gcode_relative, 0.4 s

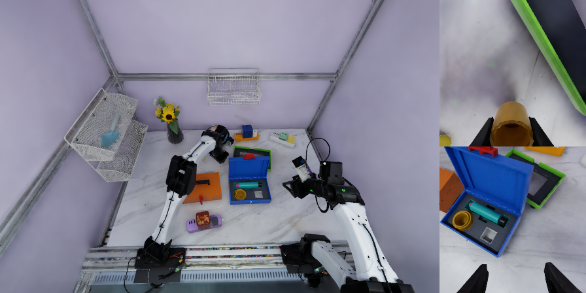R 241 -247 193, 59 40 -70, 51 -86 -7, 60. L 470 43 45, 18 -18 -97, -71 -71 0, 35. Camera -128 63 874, 64 -1 -77, -2 -100 0

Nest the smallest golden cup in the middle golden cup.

T1 G91 G1 X0.0 Y0.0 Z0.0 A0.0 B0.0 C0.0 S61.1
T2 G91 G1 X-26.7 Y20.1 Z41.5 A-0.3 B0.0 C-3.5 S21.0
